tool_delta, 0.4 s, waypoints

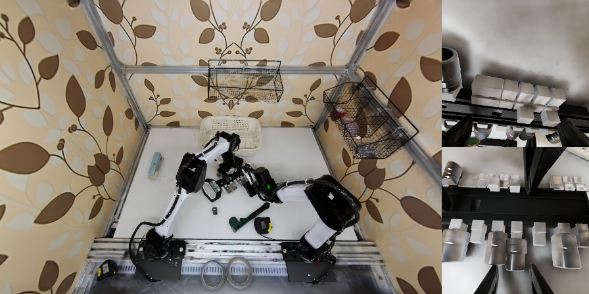R 130 868 445, -40 73 55, 82 3 57, 31. L 55 857 499, 21 95 -23, 68 2 73, 89. Camera 890, -1 78 62, 100 1 0

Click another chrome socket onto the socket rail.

R488500495497499503499 L501498518503499501501
